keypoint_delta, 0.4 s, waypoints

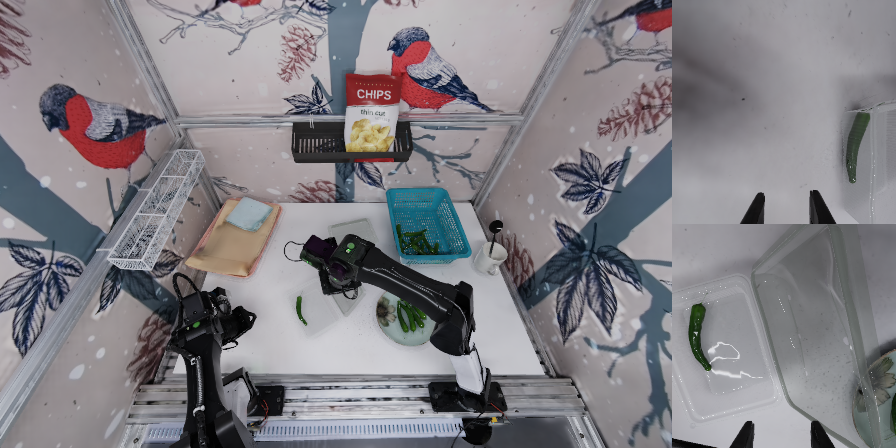R 4 710 362, -5 96 27, 97 -2 24, 29. L -261 809 299, 28 82 50, 79 -49 36, 26. Camera 898, 0 77 64, 100 0 0

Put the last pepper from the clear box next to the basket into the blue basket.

R419563458506500501499502490 L500500500503498502496502499
